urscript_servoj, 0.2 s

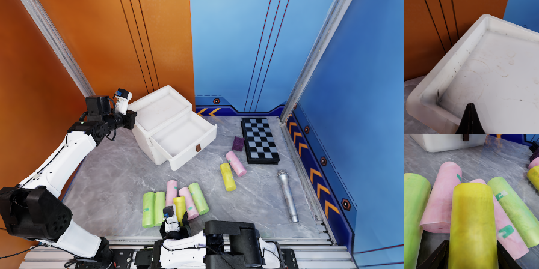R joints 91 120 72 -50 60 85, 143 34 45, 87 -6 -48, 5 -98 22, 54. L joints -3 96 88 -23 14 10, 495 233 282, 83 -28 -48, -33 -94 -2, 0. Camera -58 -63 795, 65 0 -76, 0 -100 -1
servoj([1.5901, 2.0947, 1.2607, -0.8669, 1.0529, 1.4818]) # right
rq_move(107) # right
servoj([-0.0587, 1.6720, 1.5374, -0.4011, 0.2391, 0.1695]) # left
rq_move(255) # left

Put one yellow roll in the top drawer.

servoj([1.5804, 2.0825, 1.2454, -0.8424, 1.0491, 1.4709]) # right
rq_move(105) # right
servoj([-0.0565, 1.6841, 1.5388, -0.4605, 0.2308, 0.1699]) # left
rq_move(254) # left
